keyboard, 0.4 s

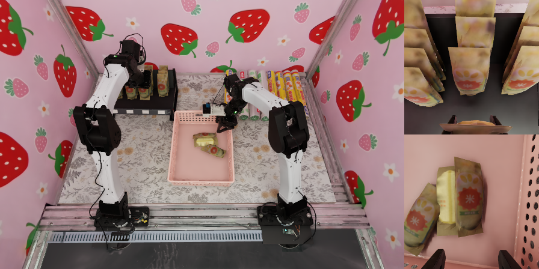R 65 812 531, -45 89 -12, -5 10 99, 54. L -263 714 686, 1 88 47, 100 1 -4, 32. Camera 889, -1 86 51, 100 1 0

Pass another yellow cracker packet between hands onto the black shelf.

R> f1 x1 L> d1 x2
